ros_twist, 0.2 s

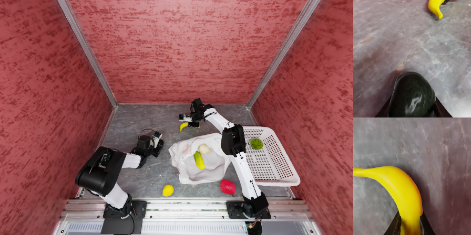R 522 -39 25, 21 39 -90, 98 -4 21, 20. L 350 169 22, 66 -40 -63, -51 -86 1, 42. Camera -51 57 799, 63 0 -77, 0 -100 1

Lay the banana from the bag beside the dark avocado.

right_twist: {linear: {x: -0.017, y: -0.069, z: 0.123}, angular: {x: 0.01, y: -0.02, z: -0.04}}
right_gripper: {position: 0.016}
left_twist: {linear: {x: 0.008, y: -0.001, z: 0.027}, angular: {x: 0.00, y: 0.00, z: 0.00}}
left_gripper: {position: 0.038}
